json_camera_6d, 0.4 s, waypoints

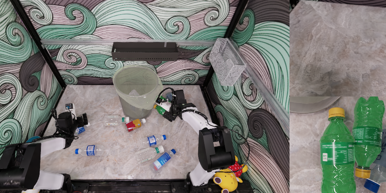R 148 87 928, -18 11 98, 52 -83 19, 77. L -411 116 911, -16 -37 92, 98 -12 12, 94. Camera 881, 1 -65 -76
{"right": {"position": [0.148, 0.087, 0.928], "rotation": [-0.834, -0.544, -0.093, 0.522, -0.832, 0.189], "gripper": 0.077}, "left": {"position": [-0.411, 0.116, 0.911], "rotation": [-0.067, -0.922, -0.381, 0.985, -0.122, 0.122], "gripper": 0.094}}

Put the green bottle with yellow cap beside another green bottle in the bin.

{"right": {"position": [0.147, 0.114, 1.030], "rotation": [-0.840, -0.532, -0.102, 0.506, -0.838, 0.205], "gripper": 0.077}, "left": {"position": [-0.411, 0.116, 0.911], "rotation": [-0.067, -0.922, -0.382, 0.985, -0.122, 0.123], "gripper": 0.094}}
